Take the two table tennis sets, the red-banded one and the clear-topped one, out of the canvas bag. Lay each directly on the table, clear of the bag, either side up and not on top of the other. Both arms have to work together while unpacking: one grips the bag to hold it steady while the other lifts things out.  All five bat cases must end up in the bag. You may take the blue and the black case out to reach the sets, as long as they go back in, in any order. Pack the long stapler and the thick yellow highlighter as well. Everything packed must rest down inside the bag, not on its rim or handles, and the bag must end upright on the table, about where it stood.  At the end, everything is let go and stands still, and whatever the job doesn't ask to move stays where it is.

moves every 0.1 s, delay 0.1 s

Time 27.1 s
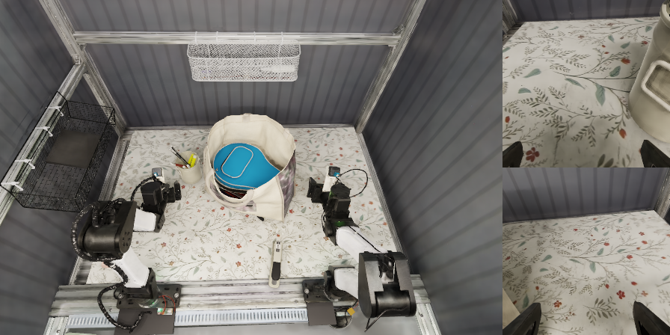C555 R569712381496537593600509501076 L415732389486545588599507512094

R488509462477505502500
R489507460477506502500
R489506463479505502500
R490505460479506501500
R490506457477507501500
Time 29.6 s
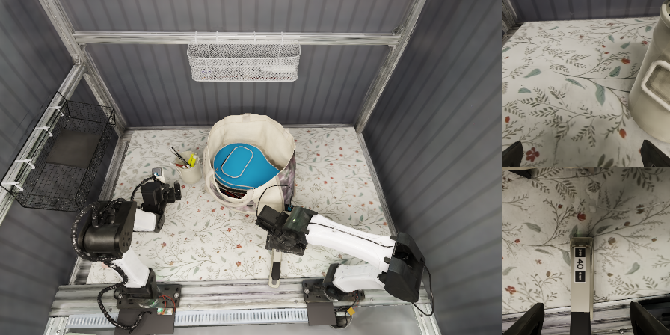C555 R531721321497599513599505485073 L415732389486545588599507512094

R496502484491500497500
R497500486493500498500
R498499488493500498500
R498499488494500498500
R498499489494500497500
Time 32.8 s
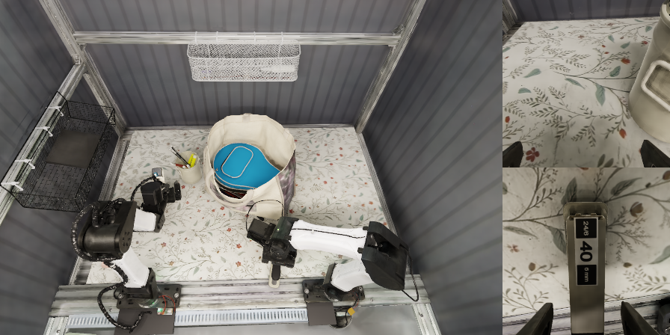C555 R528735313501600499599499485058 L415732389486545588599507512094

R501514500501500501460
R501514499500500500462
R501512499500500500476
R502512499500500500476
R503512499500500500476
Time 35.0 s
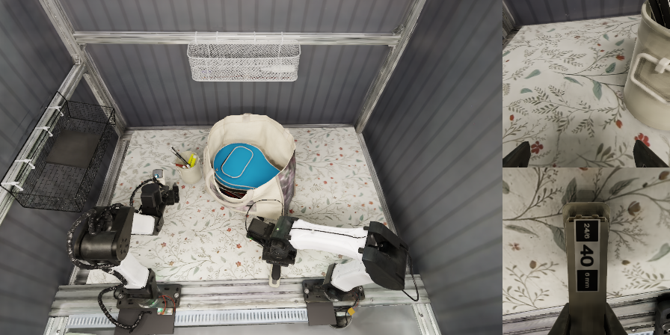C555 R528732313501600500599499485025 L416730386489544589599512507079

R527462510508494501490 L508490482497514513493
R535468515509492499490 L509493481496514513488
R538473518510490499490 L510495481496514513488
R539474521511489499490 L510495480495515514494
R539477524511487499490 L511493481496515514492
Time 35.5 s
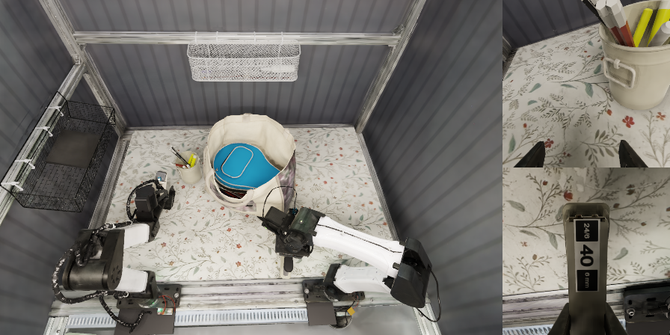C555 R537719317497600507599504489025 L419723380496543590596526492058

R538481526510485498490 L511493481495515514492
R536483528510483498490 L511495480495515514495
R534486531509481498490 L512496480494515514495
R532489534508480498490 L513496480494516514495
R529491535507479499490 L514496481494516513500
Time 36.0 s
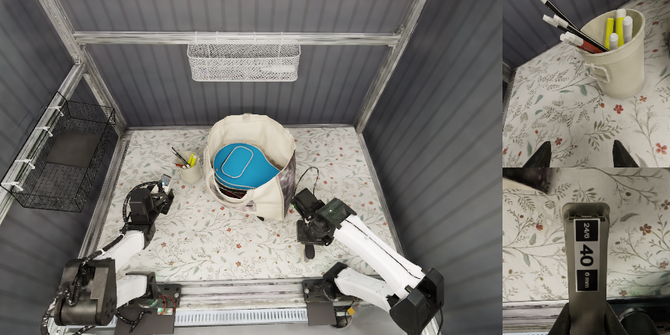C555 R553714327498599514600502498025 L423717374504544590588540476047

R525496537505478500490 L515493482495516513500
R521499539505477500490 L516488484496516513500
R519501543505477501490 L516484486497516513500
R519502546506477501490 L518481487498516513500
R520503548506478501490 L518483486497516513500
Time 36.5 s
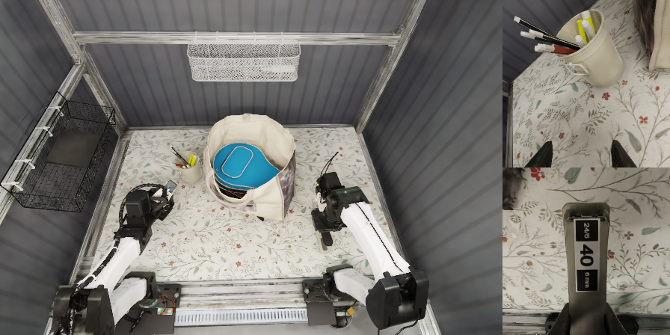C555 R567716337500600509599499513025 L427713367510550586577551461046

R520505549506479501490 L518484485497516513500
R520506549505480501490 L517483485497516513500
R521507549505480500490 L518482485497516513500
R521508548505481500490 L518482485498516512500
R522509547504482500490 L518482485498516512500
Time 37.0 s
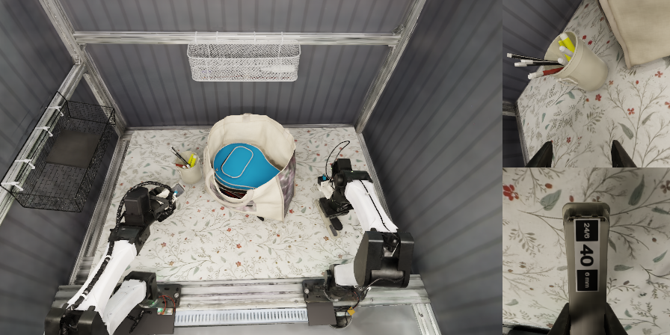C555 R576722351499600504595500531025 L432707363517554583560561448046

R522510546503483500490 L517482485498516512500
R523511546502483500490 L517481486498516513500
R523512545502484500490 L518479485498516513500
R524514543501484500490 L519479484498517513500
R522512537501486500490 L516481485498515512500
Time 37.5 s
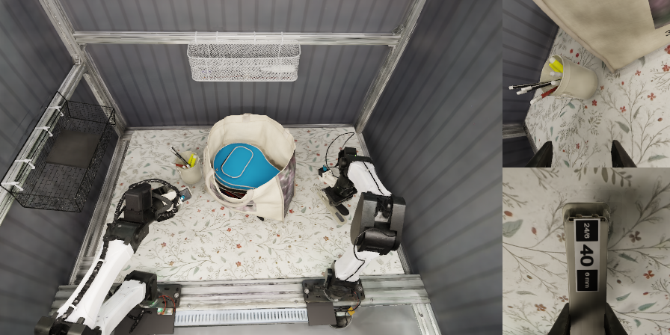C555 R585729367499600498588502547025 L439700359524558577540567437046

R519513530501488500490 L516480484498515514500
R516514524501490499490 L518479483498517516500
R511516516502493499490 L520475483498519518500
R508517511503495499490 L519475483498519519500
R506513508504497500537 L518478482498519519500
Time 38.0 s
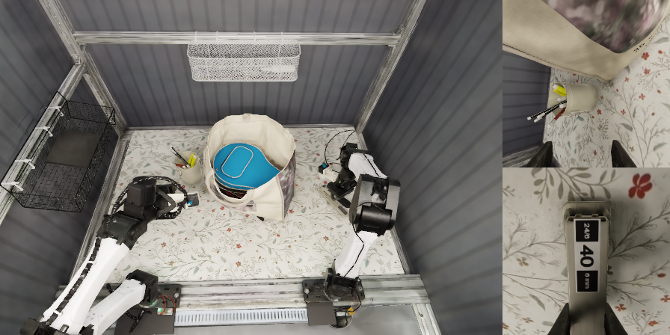C555 R590736376499600495582503557025 L448689354531562572514572432046

R505513505503498500537 L518480481497519519500
R504507503502498501533 L517479481498519519500
R503499499500499501505 L517478482498520519500
R502483498500499501508 L514480482499519519500
R502468498500499501506 L512482483499518518500
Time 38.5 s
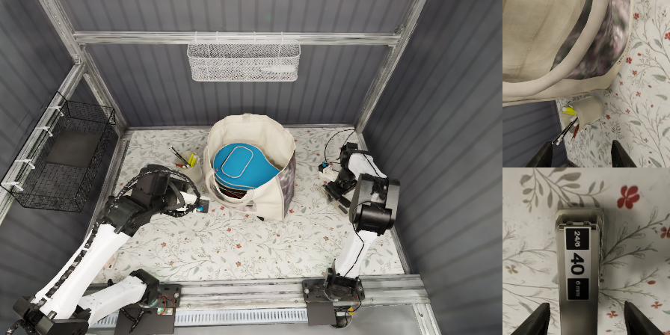C555 R590737378500600498582501558065 L458680349534571562481570431046

R502465499 L508487485499514515500
R502474496 L509487486499515515500
R501485492 L511485485499517516500
R501491492 L515480485499520517500
R501492495 L515479484499520517500
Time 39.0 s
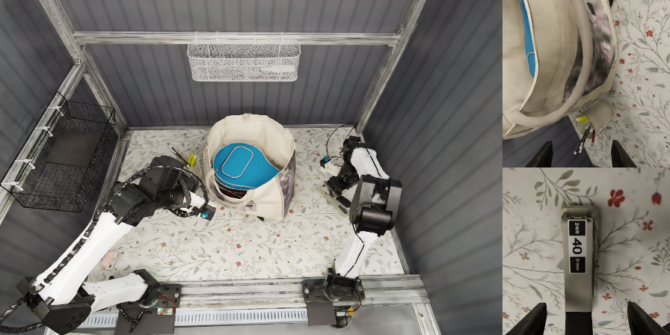C555 R590729378500600497582502558069 L465672346534577554455564438046

R502492497 L514484485499519517500
R502493498 L511489487499516516500
R502493499 L507494489498513513500
R501496499 L504499494498509510500
L503502497499506507500
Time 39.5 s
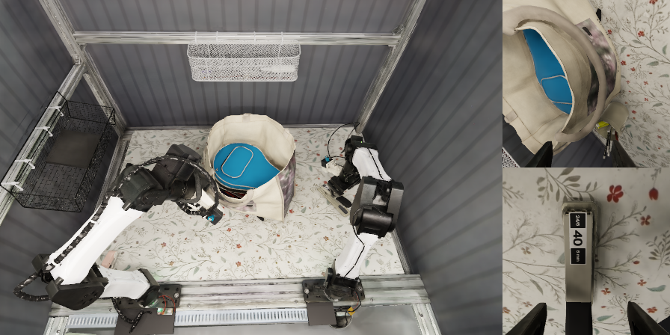C555 R591727378500600498581501558069 L473665343533582548434556449046

R498501499 L504502499499504505500
R498502499 L506501500499503504500
R498502499 L506499501500503503500
R498502499 L506500501500503503500
R499502499 L506499501500503502500
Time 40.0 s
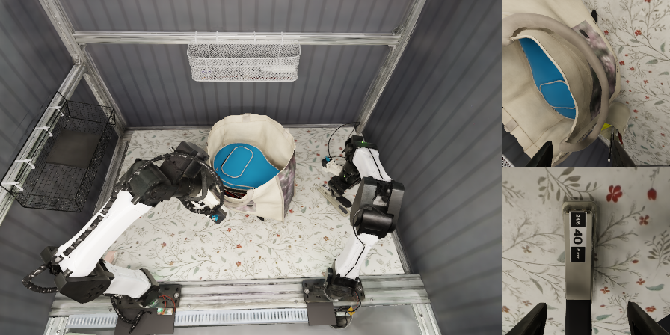C555 R591727378500600499581501559069 L475667344531584546430552451046

R499502499 L505498500
L503498499
L502497498
L501497498
L501497498
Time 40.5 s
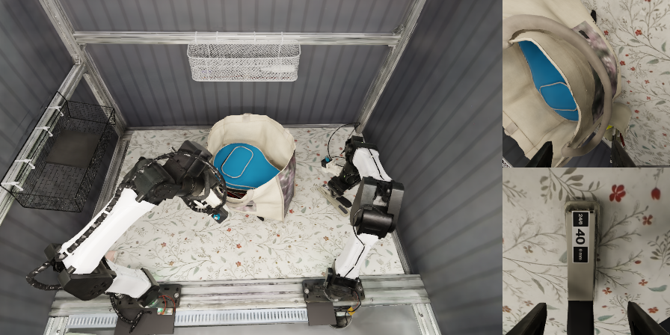C555 R591727377499600498581502559069 L476667345530584545429551451046

L501497498
L501497498
L501499498
L500501498
L499502498
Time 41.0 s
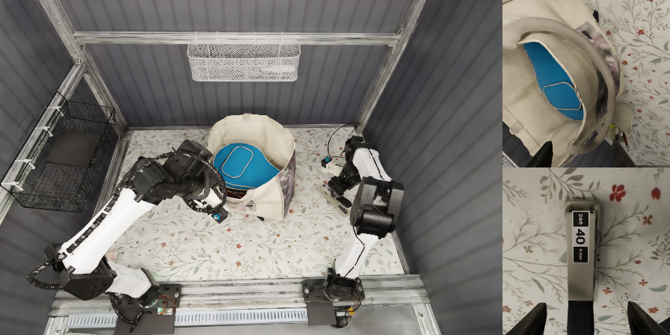C555 R591727377499600498581502559069 L477666345531584545429552453046

hold
hold
hold
hold
R497486504502502501524 L502504503
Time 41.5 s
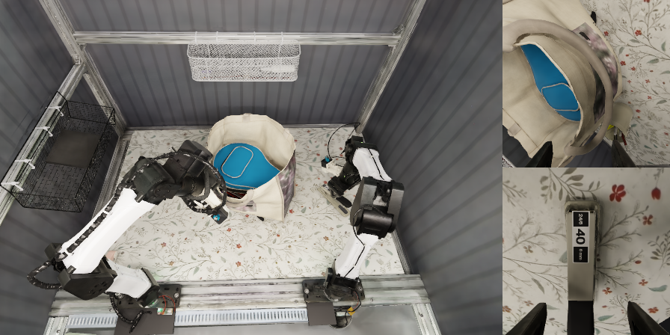C555 R591727377499600498581502559069 L477666345530584545428551453046

R493471507504503502524 L503508505
R490458509506504502512 L505512507
R486450513509506503500 L506515509
R481450512510508504500 L507514511
R477454512509509506500 L508513512
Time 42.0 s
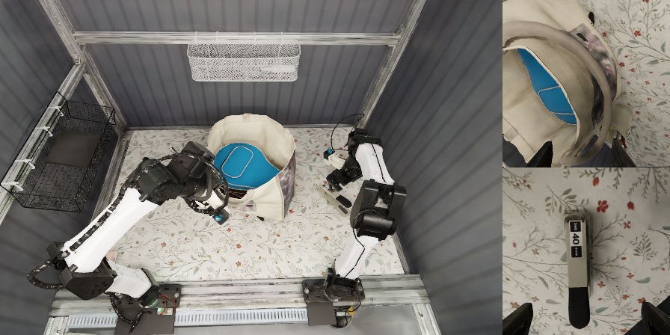C555 R590717381498600506583499555092 L478669345530585544427550453046

R482469508506507505500 L507510509
R482469509506507505500 L507511510500499499495
R481466510507508505500 L506512510500499499495
R477457515510508506500 L507515512
R482465512509507505500 L505513510
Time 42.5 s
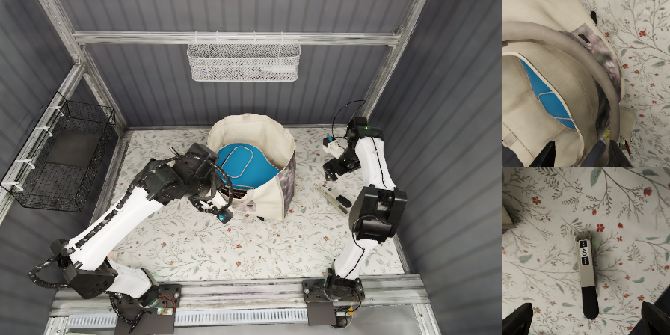C555 R583705385493599515588498548092 L480673348530584544427550453042

R481465510509507506500 L503508508500499499487
R480464510508507506500 L502504506500500498487
R476457515510507507500 L501503504500500499493
R481466512509506505500 L501504504
R481469511508506506500 L501504503500500499484
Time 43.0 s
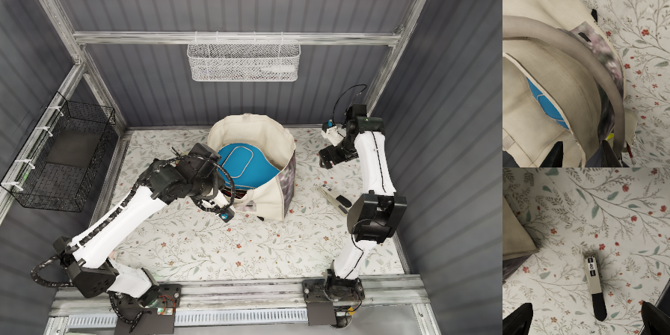C555 R576691390489596528591499541093 L480674349530584545427550453029

R480469511507507506500 L501504502500500499484
R475459516510507507500 L501503501500500499491
R480470514508505506500 L502500501
R479477513506504506500 L502500501500499499486
R477480513505504507500 L502500501500499499486
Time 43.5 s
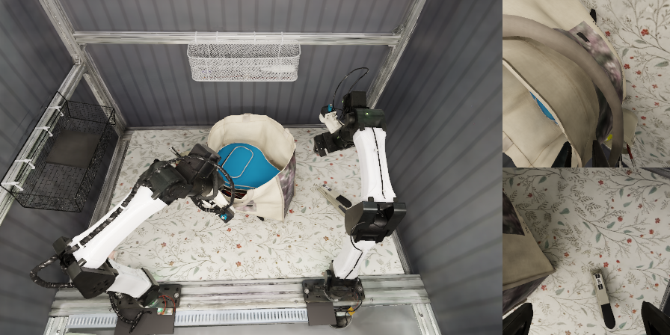C555 R569677393485591540593500536093 L480675349530584545427550454015

R471471517508504507500 L502500501500499499486
R477478515507503506500 L502500501
R476481514506502505500 L502500501
R473483514506500505500 L501500501
R467477516509499504500 L501500501
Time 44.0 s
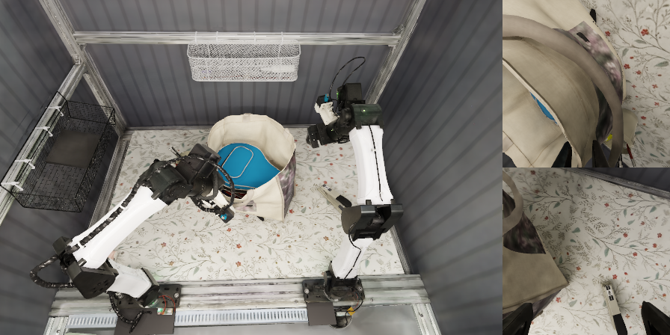C555 R561668396480586548594503534092 L480675349530584545427550454015

R460480513510495502500
R457485511510493500500
R460489511510492498500
R461492510511490496500
R461496508512488493500
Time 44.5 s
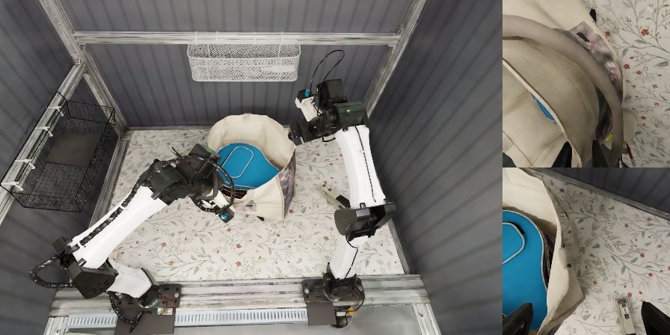C555 R544662396472581551589502545093 L480675349530584545427550454015

R469498507511490493500
R468498503512487492500
R468496501514485491500
R475494502513488492500
R472497501512486492500
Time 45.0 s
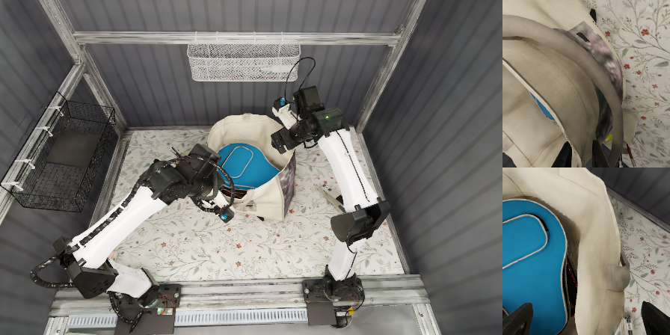C555 R530667393470582549580493560093 L480675349530584545427550454015

R470501501512484491500
R477500502511487493500
R473503499511485492500
R471504499511483491500
R477499500510487493500
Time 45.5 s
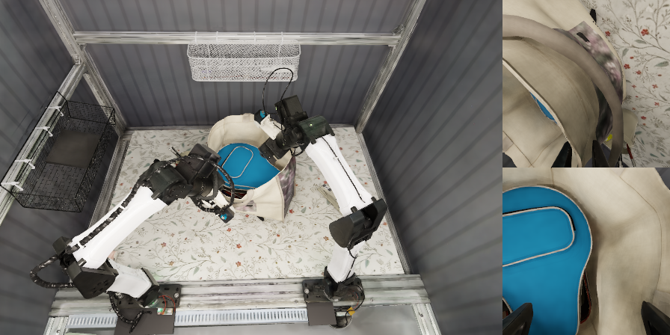C555 R520673389469583547565483574093 L480675349530584545427550454015

R473502499510484493500
R472508498510483492500
R467515495509479490500
R463516492509477489500
R474506499509484493500
